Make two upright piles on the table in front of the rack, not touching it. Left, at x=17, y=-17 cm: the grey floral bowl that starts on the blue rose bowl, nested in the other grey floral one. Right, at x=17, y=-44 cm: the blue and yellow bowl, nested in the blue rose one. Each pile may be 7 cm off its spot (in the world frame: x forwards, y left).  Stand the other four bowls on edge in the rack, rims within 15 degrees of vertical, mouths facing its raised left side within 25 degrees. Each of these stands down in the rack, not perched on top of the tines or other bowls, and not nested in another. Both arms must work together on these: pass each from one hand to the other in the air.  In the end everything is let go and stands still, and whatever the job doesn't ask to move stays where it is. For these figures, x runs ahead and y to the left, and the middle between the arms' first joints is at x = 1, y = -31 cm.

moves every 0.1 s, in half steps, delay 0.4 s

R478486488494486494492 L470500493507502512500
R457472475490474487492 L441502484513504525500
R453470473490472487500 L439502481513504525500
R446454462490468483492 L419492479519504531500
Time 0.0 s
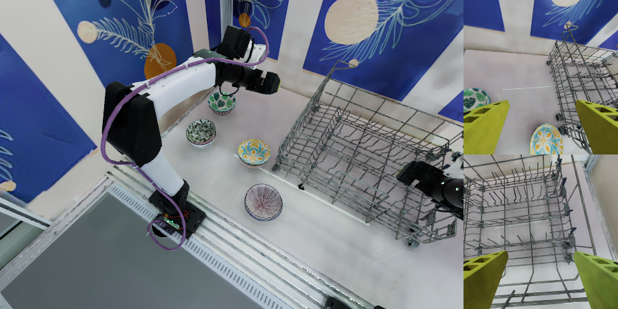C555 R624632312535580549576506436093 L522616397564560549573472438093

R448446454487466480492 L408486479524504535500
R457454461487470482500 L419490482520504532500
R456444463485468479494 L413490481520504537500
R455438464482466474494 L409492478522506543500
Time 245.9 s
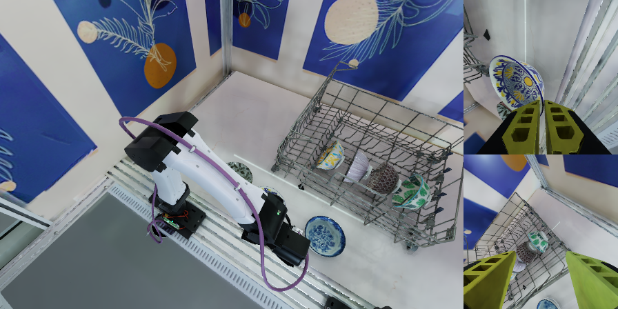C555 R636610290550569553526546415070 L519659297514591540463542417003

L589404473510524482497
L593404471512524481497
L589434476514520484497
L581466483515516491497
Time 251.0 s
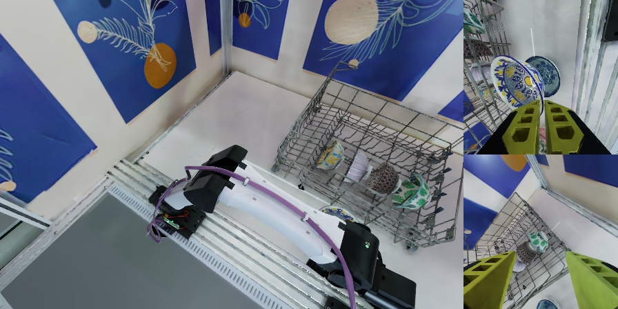C555 R636610290550569553526546415070 L558649279530587538448549430003

L515548486494500490497
L513538487495500491497
L508530490497500495497
L506522491
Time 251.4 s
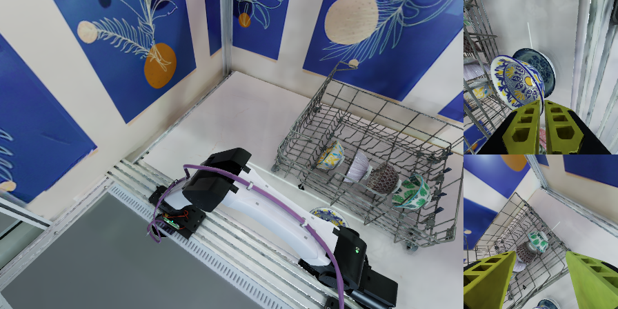C555 R636610290550569553526546415070 L555658281527588540446548431003

L503522493
L501520494
L500516496500500500497
L501510494500500500515
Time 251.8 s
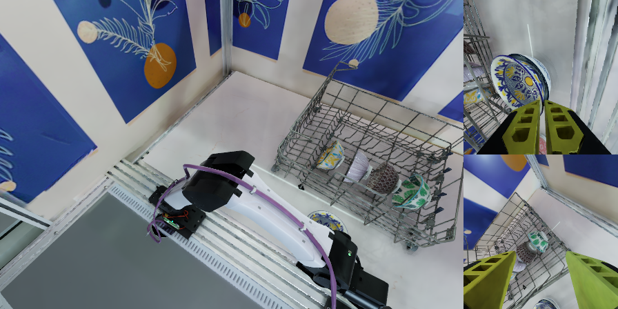C555 R636610290550569553526546415070 L556662280529587539447549431003

L501510494500500500515
L501510494500500500512
L501510494
L501510494
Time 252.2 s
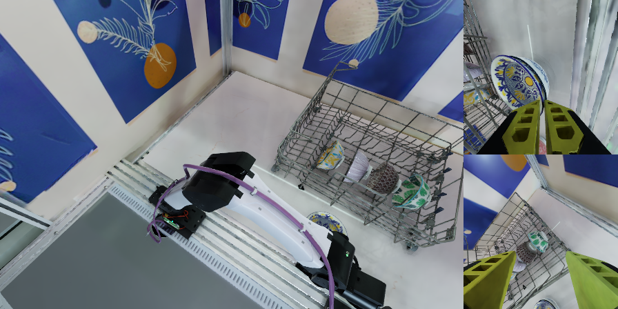C555 R636610290550569553526546415070 L556663280530587539447549431005

L500510496
L483488499502498508500
L464466503507496515500
L462438500507498515507
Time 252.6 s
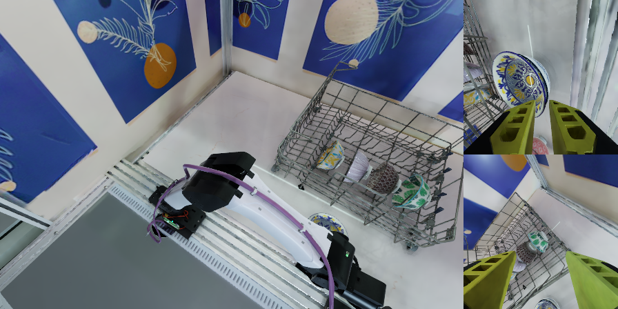C555 R636610290550569553526546415070 L556663280530587539447549431017

L462416500507498512507
L482396497502498503500
L500378496498498497500
L503406501
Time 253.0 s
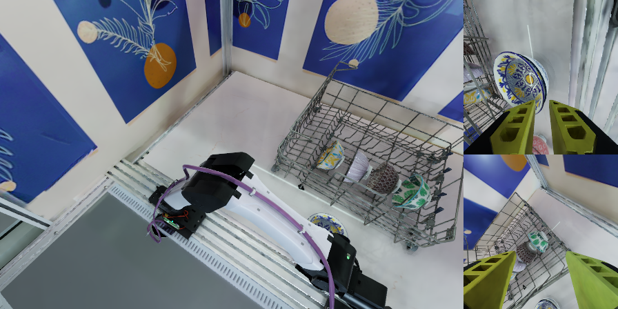C555 R636610290550569553526546415070 L555660279529587539446549431020

L492450510
L475498517507496512500
L475508517507496515500
L482508513505498511500
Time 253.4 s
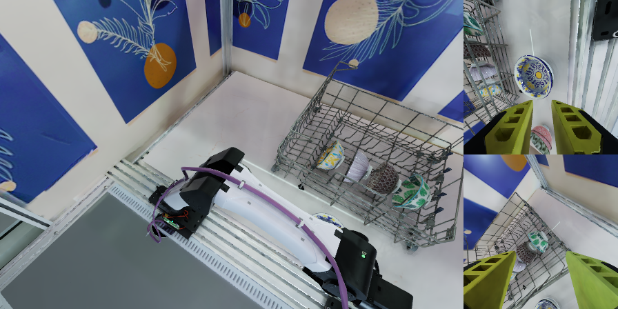C555 R636610290550569553526546415070 L558642275535587535449549430023

L486506511504498510500
L491506508503498505500
L495506503
L498504501
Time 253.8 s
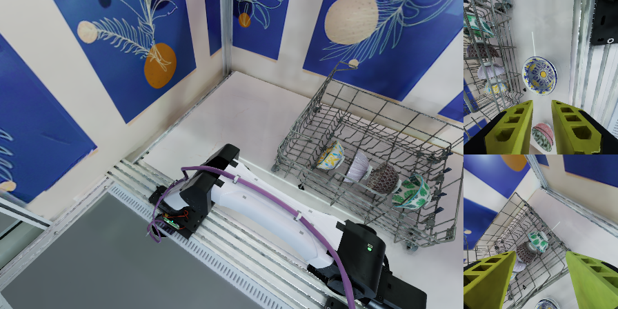C555 R636610290550569553526546415070 L556641276533587537448549430023

L501504502
L501504502
L502504499
L502504499
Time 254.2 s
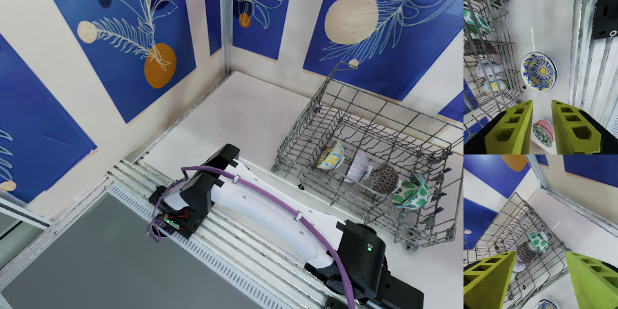C555 R636610290550569553526546415070 L554641277531587538447549431023

L502504499
L502504499
L502504499
L502504499
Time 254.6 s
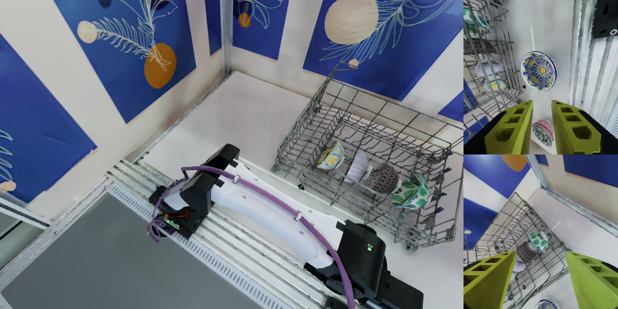C555 R636610290550569553526546415070 L554641277530587538447549431023

L502504499
L502504499
L502504499
L502504499
